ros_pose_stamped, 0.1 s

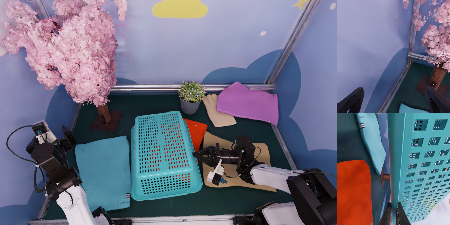R 231 -58 177, 11 99 -10, 8 9 99, 8. L 270 489 294, 85 51 -11, 51 -86 -2, 91. Camera -125 78 885, 64 -3 -77, -3 -100 2
right_pose: {position: {x: 0.2305, y: -0.0576, z: 0.1769}, orientation: {x: 0.070, y: 0.738, z: 0.671, w: 0.014}}
right_gripper: {position: 0.0079}
left_pose: {position: {x: 0.2703, y: 0.4891, z: 0.2936}, orientation: {x: -0.720, y: -0.191, z: -0.642, w: 0.183}}
left_gripper: {position: 0.0907}

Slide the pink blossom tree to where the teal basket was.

right_pose: {position: {x: 0.2287, y: -0.0266, z: 0.1646}, orientation: {x: 0.069, y: 0.739, z: 0.669, w: 0.050}}
right_gripper: {position: 0.0000}
left_pose: {position: {x: 0.2405, y: 0.5021, z: 0.3158}, orientation: {x: -0.713, y: -0.241, z: -0.624, w: 0.211}}
left_gripper: {position: 0.0908}
